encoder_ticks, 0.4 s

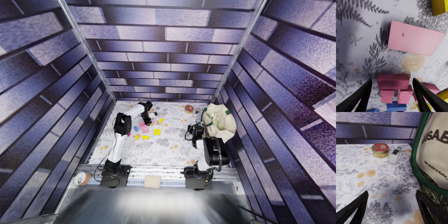R joints 3 88 19 42 11 1, 369 -327 79, 89 -17 -43, -16 -98 7, 94. L joints -21 139 117 -69 0 39, 437 142 21, 0 1 -100, -86 -50 0, 84. Camera -126 -69 894, 63 0 -78, 2 -100 2
2078,3049,2265,2529,2176,2063,94,1809,3629,3380,1266,2052,2490,84

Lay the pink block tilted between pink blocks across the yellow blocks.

2078,3049,2265,2529,2176,2063,94,1809,3628,3361,1279,2054,2501,84
